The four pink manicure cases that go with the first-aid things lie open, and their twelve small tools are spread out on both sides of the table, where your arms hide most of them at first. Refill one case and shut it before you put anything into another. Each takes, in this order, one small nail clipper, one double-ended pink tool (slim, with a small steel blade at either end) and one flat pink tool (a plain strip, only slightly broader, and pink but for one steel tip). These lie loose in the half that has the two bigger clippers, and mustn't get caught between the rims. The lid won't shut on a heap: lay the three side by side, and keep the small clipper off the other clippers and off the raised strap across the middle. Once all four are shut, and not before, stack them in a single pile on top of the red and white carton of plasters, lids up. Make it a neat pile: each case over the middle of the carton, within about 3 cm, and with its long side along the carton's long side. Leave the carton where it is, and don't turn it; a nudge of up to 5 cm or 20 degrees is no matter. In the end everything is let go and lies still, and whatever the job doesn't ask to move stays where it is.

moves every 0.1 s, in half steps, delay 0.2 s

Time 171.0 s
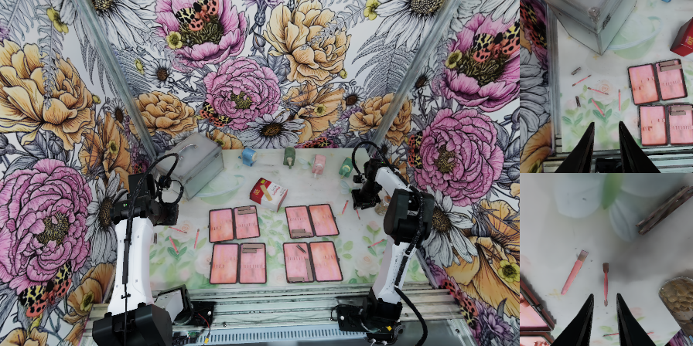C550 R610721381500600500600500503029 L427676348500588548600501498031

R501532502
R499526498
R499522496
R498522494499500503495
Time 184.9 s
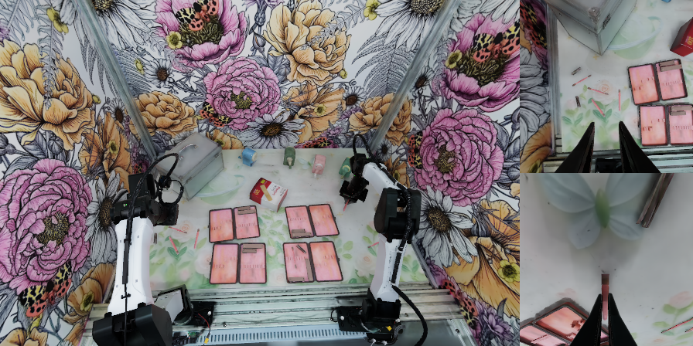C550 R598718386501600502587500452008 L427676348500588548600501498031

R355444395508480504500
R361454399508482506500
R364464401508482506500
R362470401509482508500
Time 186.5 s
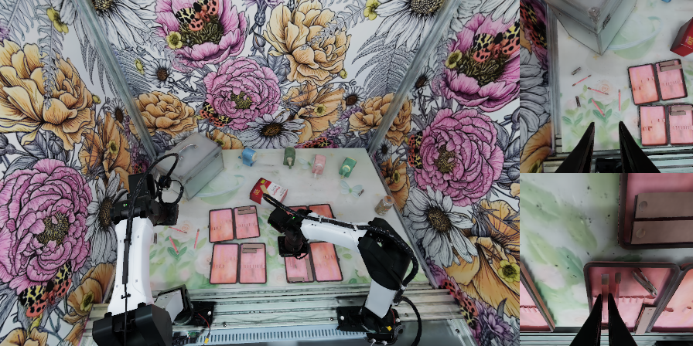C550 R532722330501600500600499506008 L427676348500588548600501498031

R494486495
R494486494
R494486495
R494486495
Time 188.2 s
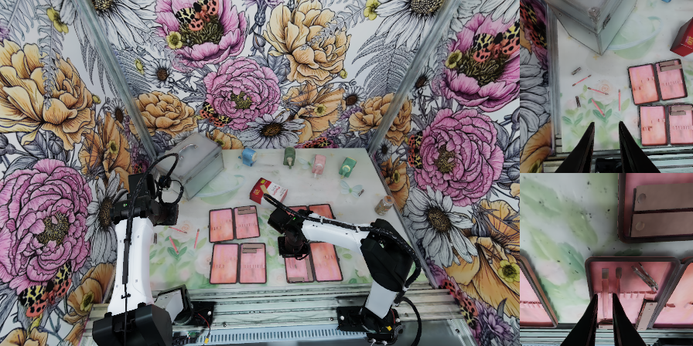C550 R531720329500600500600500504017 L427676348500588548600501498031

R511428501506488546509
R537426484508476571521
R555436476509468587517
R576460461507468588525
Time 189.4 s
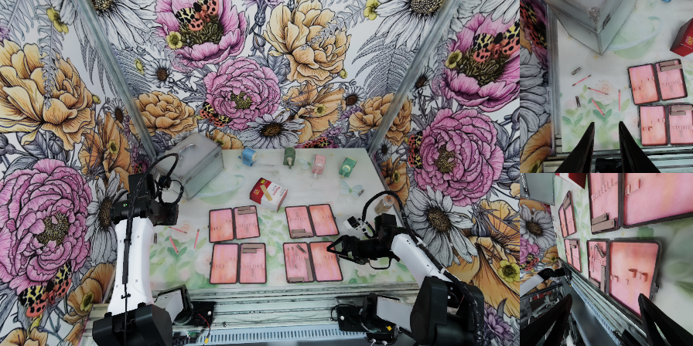C550 R569704326428567516568573503086 L427676348500588548600501498031

R500536485498500521500
R489516487501498516500
R489508491502500514500
R492504494502502512500
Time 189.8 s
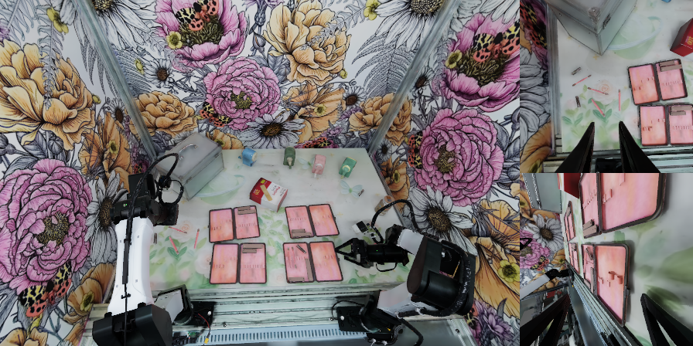C550 R577712327420557519559581501092 L427676348500588548600501498031

R492502494501502510500
R491502492501502510500
R491502492499502511500
R492502494499502509500
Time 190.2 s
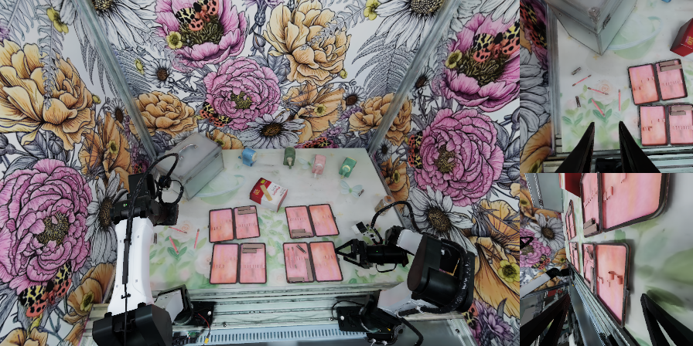C550 R577713327420556519558582503092 L427676348500588548600501498031

R495502497
hold
hold
hold
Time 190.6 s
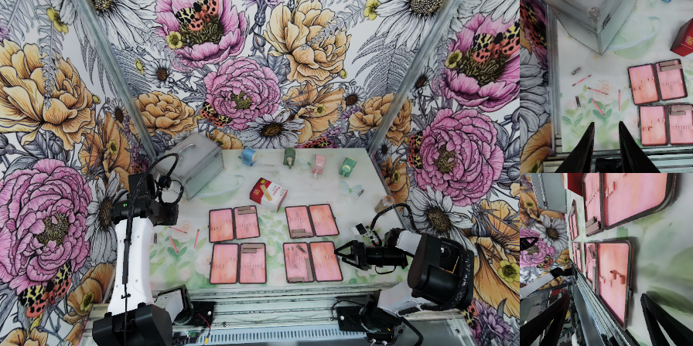C550 R576713326418553520554584502092 L427676348500588548600501498031

hold
R498506501
R496510501
R485510500
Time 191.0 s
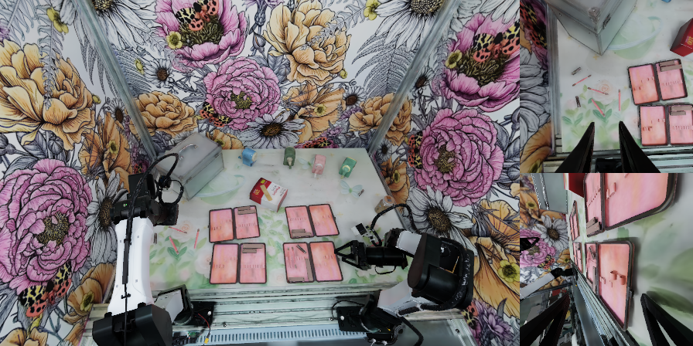C550 R576713326417553520554584502092 L427676348500588548600501498031

R477508501
R470508499
R470508499498500492500
R484508501498502492500
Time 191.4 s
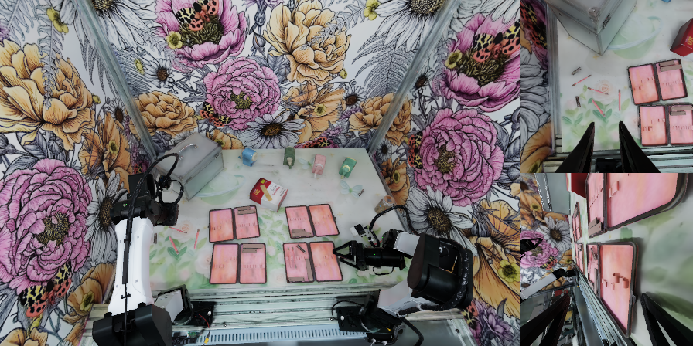C550 R573713327416550521552586502092 L427676348500588548600501498031

R492508502496502493500
R501508502494502495500
R500508500496500495500
R500508500498500494500
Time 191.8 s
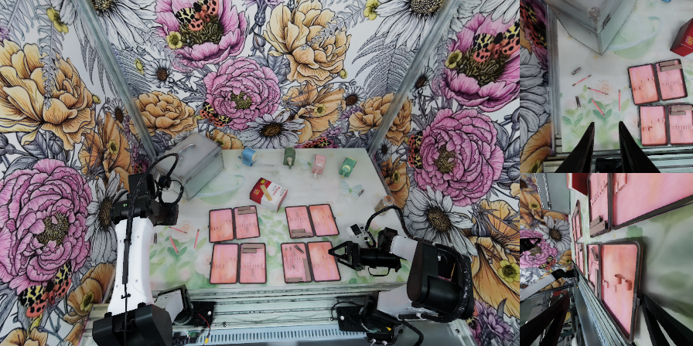C550 R571713327416551522552585503092 L427676348500588548600501498031

R500508500498498494500
R500508500498498494460
R501508497498498494460
R501504497497500497460
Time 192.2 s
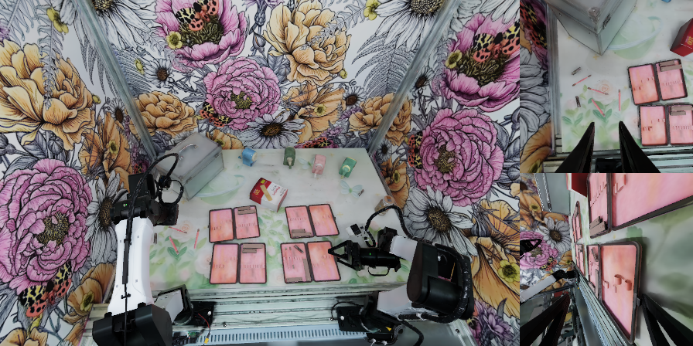C550 R570713327417550522552585502092 L427676348500588548600501498031

R499502496497500499460
R499500496498500501463
R497498499500500500482
R498496501
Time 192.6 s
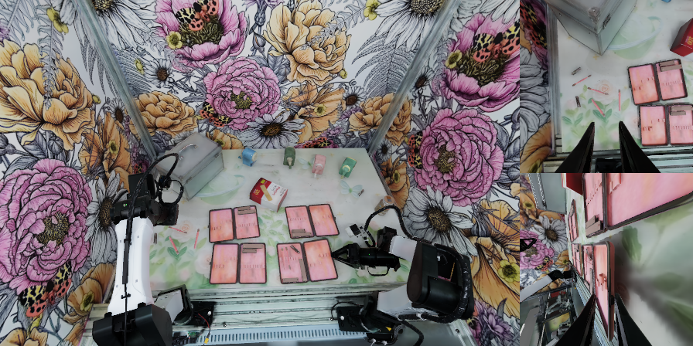C550 R571715327418553521555584502017 L427676348500588548600501498031

hold
hold
hold
R500498500501500502506
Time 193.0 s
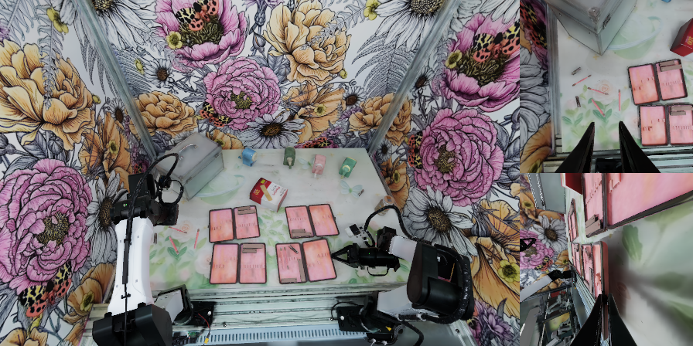C550 R571715327418553521555584501007 L427676348500588548600501498031

hold
hold
hold
R506500479475506489500
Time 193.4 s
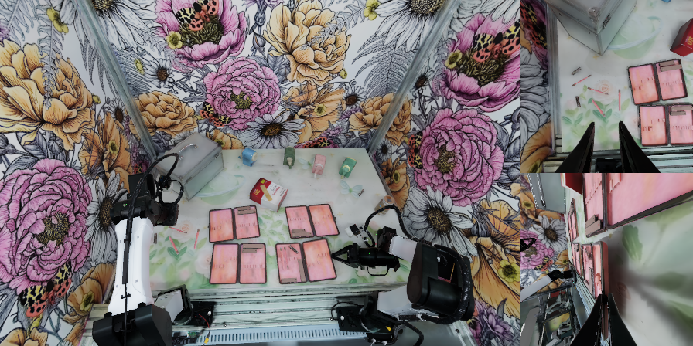C550 R571715327418554521555584501007 L427676348500588548600501498031

R513504460450514476500
R520484471456514453500
R527468487469512434500
R531454505483510421500
R532448515492512416500
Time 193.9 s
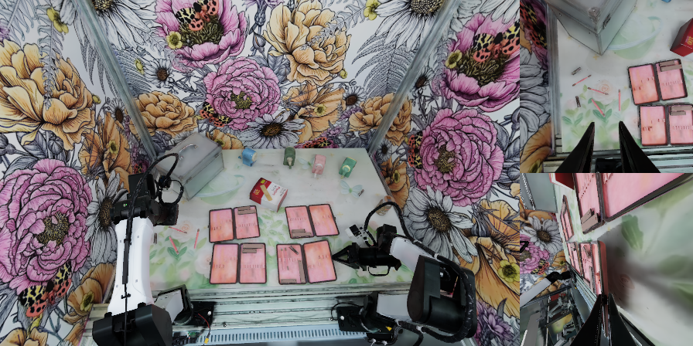C550 R570713324422560518560580494007 L427676348500588548600501498031

R526446521499512416500
R524446524503514417500
R521448525507514418500
R519448526514514420500
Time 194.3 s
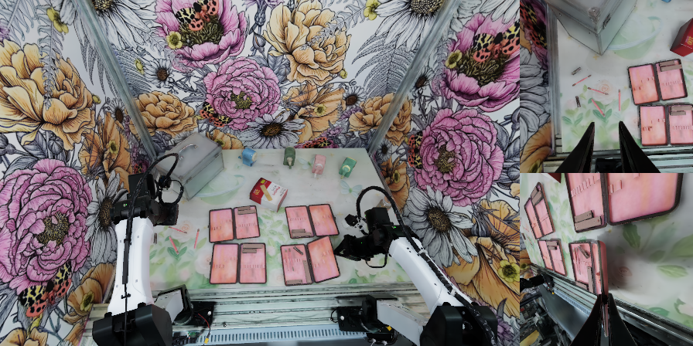C550 R569702325452587515588548499007 L427676348500588548600501498031

R512452525517512421500
R508454527519512421500
R502458527521512422500
R498458528526512423500
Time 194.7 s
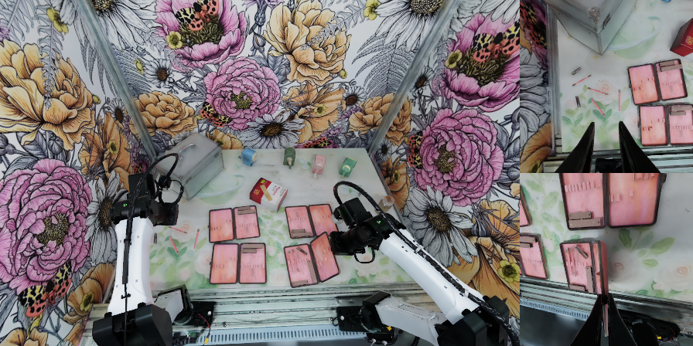C550 R565695325480597516598519506007 L427676348500588548600501498031

R491466526527510426500
R484468524529508426500
R473480521528504430500
R462488518527500433500
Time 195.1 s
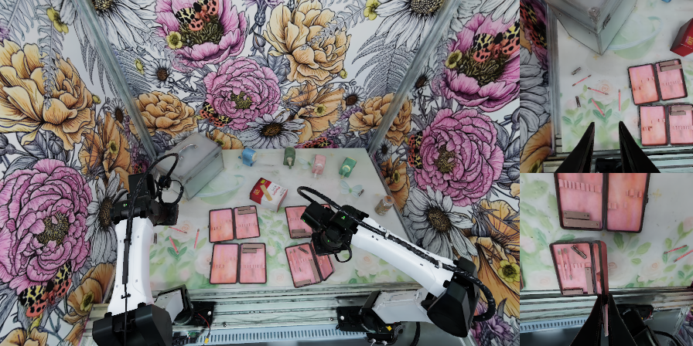C550 R557692325517596521597480512007 L427676348500588548600501498031

R457498518523498447500
R452504520520496458500
R461502523519496473500
R467498523515494483500
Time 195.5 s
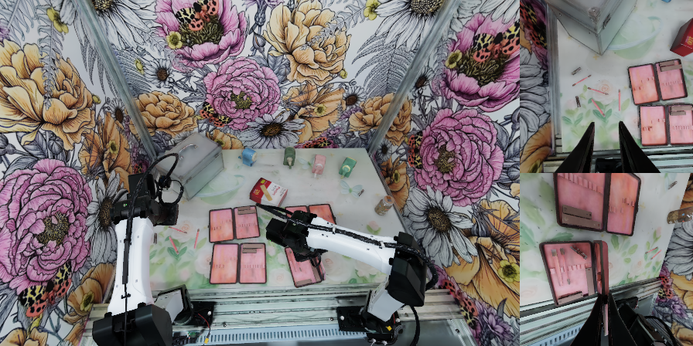C550 R549694324543587525587453515007 L427676348500588548600501498031

R484492524515496489500
R490490526517498495500
R494500527518498496500
R494512527518498496500
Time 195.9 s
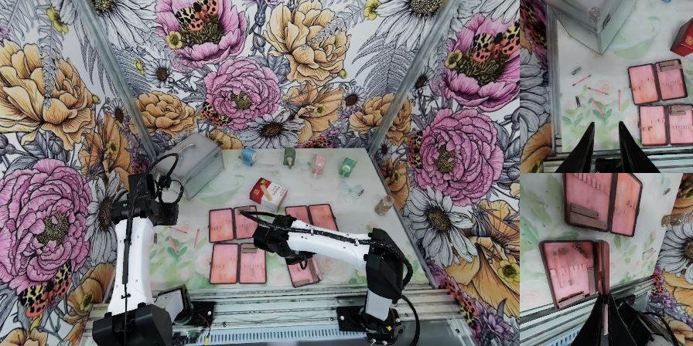C550 R544697324551582526581444517007 L427676348500588548600501498031

R494512527516498497530
R494512527516498497530
R496508527515498495517
R500504525515498493500
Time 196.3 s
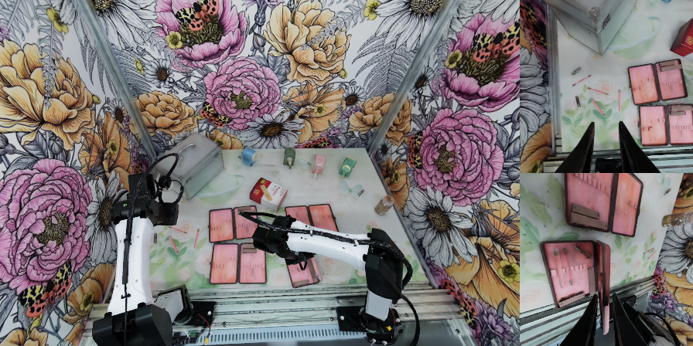C550 R544697324551582526581444517019 L427676348500588548600501498031

R502502525515498493500
R502502525515498493500
R494516533519498500500
R487532540523498507500
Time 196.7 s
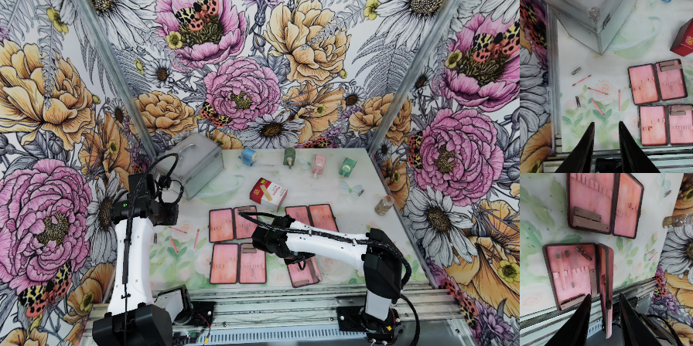C550 R543698325550582528581444516036 L427676348500588548600501498031

R496534527524498503500
R504530513527496498500
R491522497528490495500
R473518481530484495500
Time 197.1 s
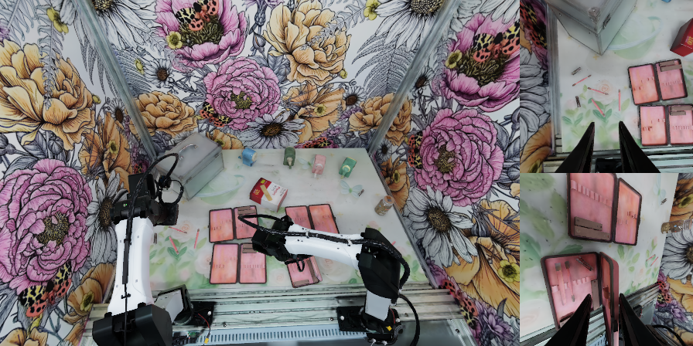C550 R543703328551579536581442512036 L427676348500588548600501498031

R464518467521482487500
R472524458512484477500
R456520468506488479500
R434506477505490488500
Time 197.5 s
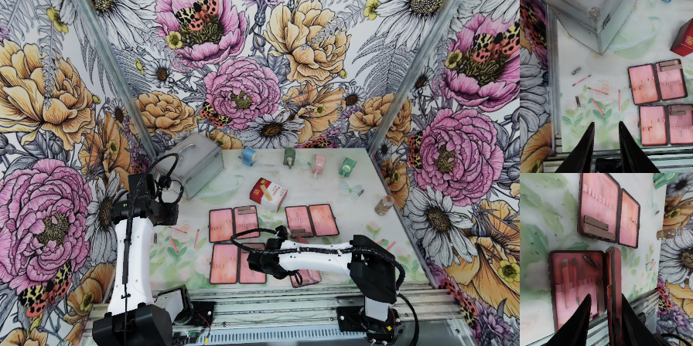C550 R540708323551571548576436513036 L427676348500588548600501498031

R422490491505492503500
R430484497507494508500
R465484501
R485486500
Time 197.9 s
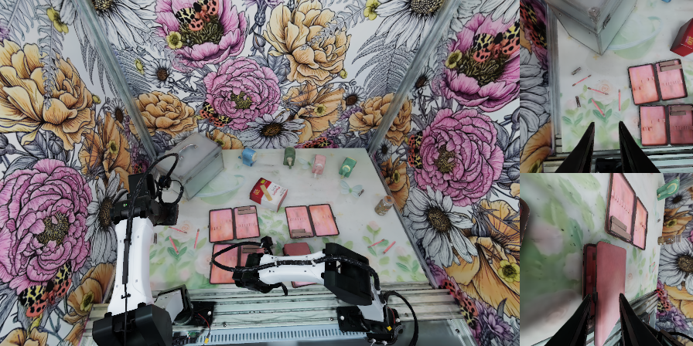C550 R530712319552568552572433517036 L427676348500588548600501498031

R500488500
R501488502
R500488500
R498488501
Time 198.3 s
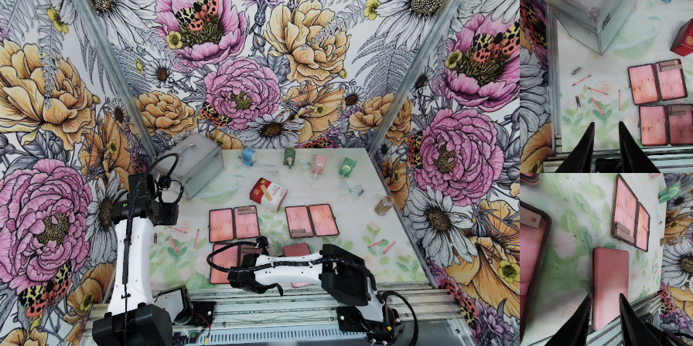C550 R526711319549569553574435516036 L427676348500588548600501498031

R498490501
R500492500
hold
hold
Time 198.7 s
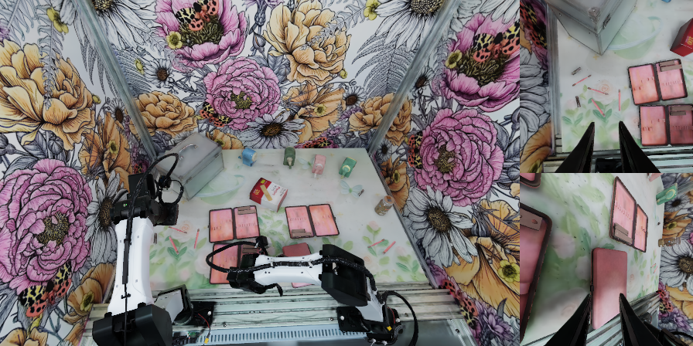C550 R526710319550568554573434516036 L427676348500588548600501498031

hold
hold
hold
R503488503
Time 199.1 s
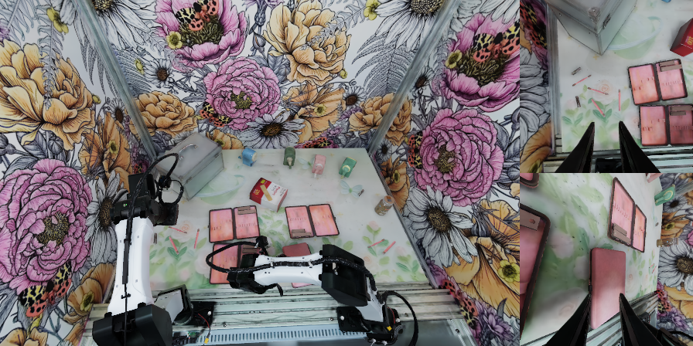C550 R526710319550567554573433516036 L427676348500588548600501498031

R507476508499502503500
R525476540499506517500
R544480572498510534500
R567484605496512547500
R568488623495512556500
R568494623495514558500
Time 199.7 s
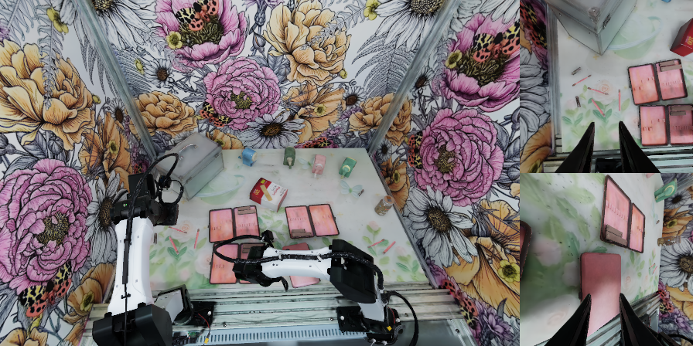C550 R530708323550569552575436514036 L427676348500588548600501498031

R572498620497514556500
R581500615498518553500
R585500616499520551500
R590504612499524549500
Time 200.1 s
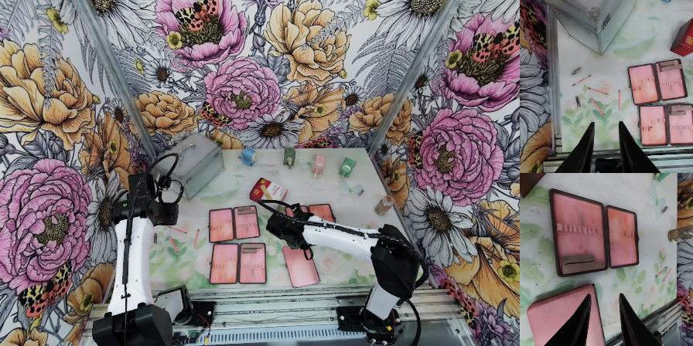C550 R548705342541580544589455501036 L427676348500588548600501498031

R595508606498526547500
R596512597497528545500
R594512598495532544500
R589516602494534542500
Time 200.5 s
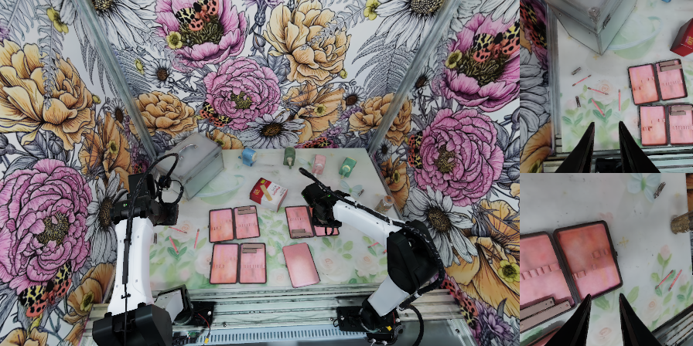C550 R570707358534588532594471480036 L427676348500588548600501498031

R590520597492538540500
R593522588489538537500
R594522584486540536500
R594522590489538531500
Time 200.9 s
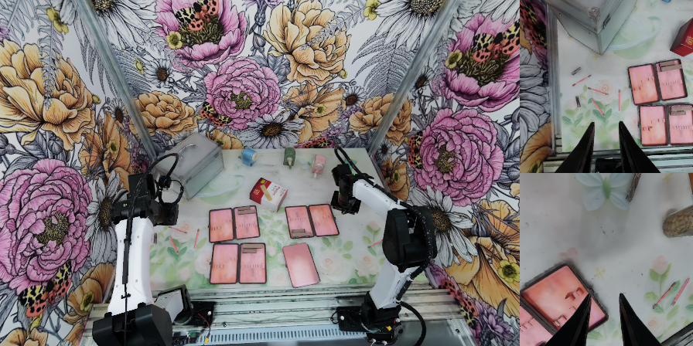C550 R592710375525595518588485454036 L427676348500588548600501498031

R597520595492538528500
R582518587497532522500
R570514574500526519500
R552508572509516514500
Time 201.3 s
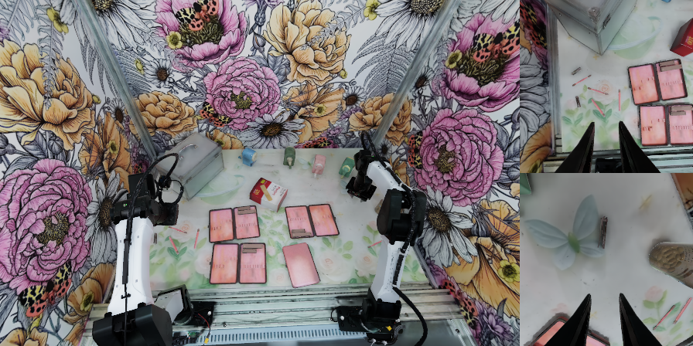C550 R609713390518598508577490438036 L427676348500588548600501498031

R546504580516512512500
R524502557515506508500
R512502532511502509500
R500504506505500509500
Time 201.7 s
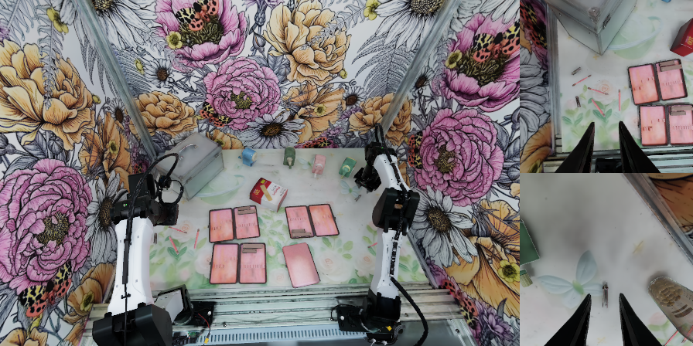C550 R621715403516598508570495428036 L427676348500588548600501498031

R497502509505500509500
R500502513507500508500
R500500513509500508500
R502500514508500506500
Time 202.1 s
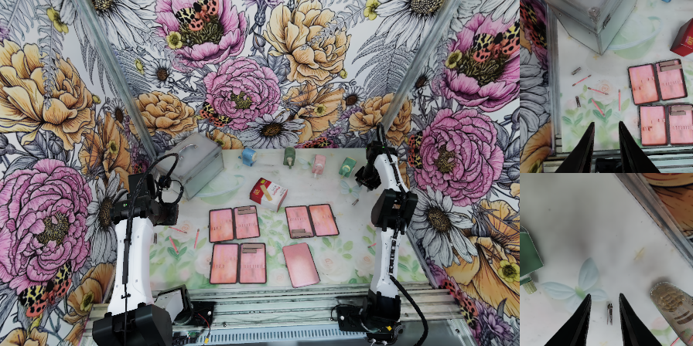C550 R623715406515598509569496427036 L427676348500588548600501498031

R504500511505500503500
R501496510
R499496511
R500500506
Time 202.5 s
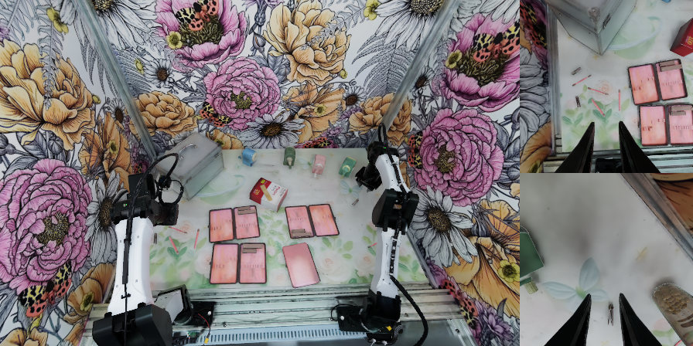C550 R622715406512599510568499427036 L427676348500588548600501498031

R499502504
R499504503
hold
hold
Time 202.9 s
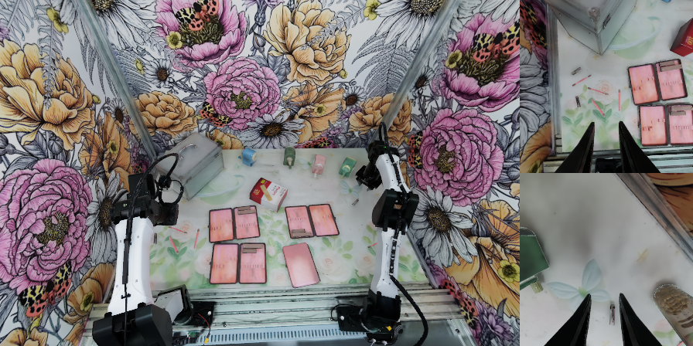C550 R623715407512599512568500427036 L427676348500588548600501498031

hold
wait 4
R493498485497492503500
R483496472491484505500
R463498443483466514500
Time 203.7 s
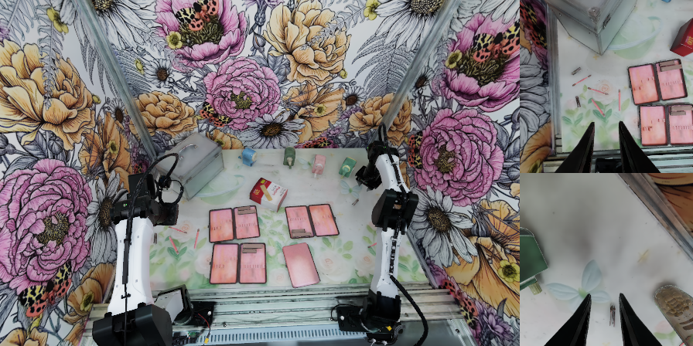C550 R623716407512599512568500427036 L427676348500588548600501498031

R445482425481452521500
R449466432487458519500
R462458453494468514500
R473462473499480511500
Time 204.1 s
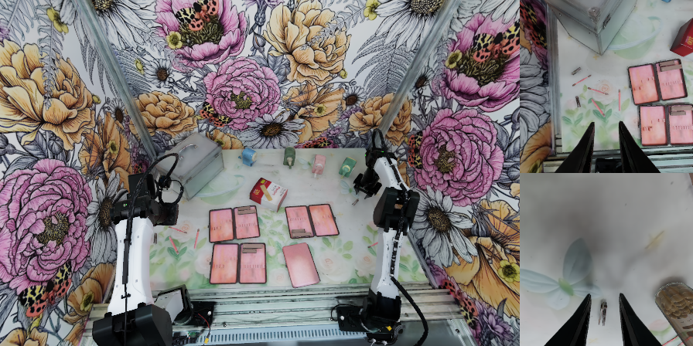C550 R619721400506600502576496435036 L427676348500588548600501498031

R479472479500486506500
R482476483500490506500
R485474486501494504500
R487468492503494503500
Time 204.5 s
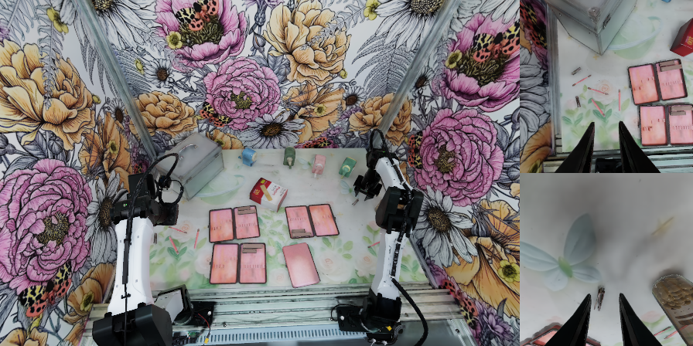C550 R617719395502600499583498444036 L427676348500588548600501498031

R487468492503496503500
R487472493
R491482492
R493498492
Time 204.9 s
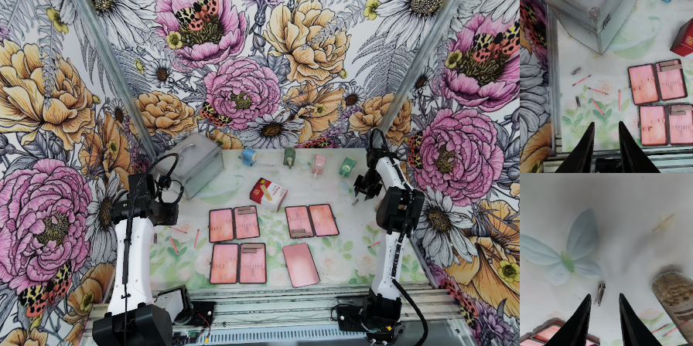C550 R616717395501600501584500445036 L427676348500588548600501498031

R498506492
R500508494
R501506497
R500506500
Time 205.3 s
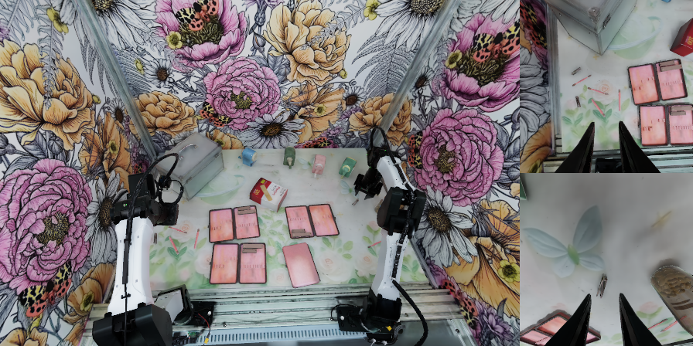C550 R615715394500600501584500446036 L427676348500588548600501498031

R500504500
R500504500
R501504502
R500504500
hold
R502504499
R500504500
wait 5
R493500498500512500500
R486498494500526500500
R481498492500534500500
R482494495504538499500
